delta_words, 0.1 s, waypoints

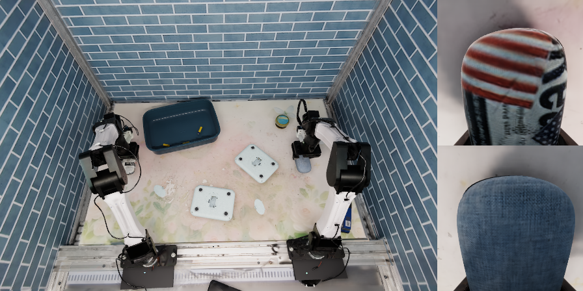R 360 955 508, 0 100 0, 100 0 4, 59. L -416 957 507, 0 100 0, 100 0 3, 60. Camera 980, -1 86 51, 100 1 0

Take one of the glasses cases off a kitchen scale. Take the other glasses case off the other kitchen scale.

R right 1 tipaway 0 open 14 L up 1 near 1 tipaway 0 open 13
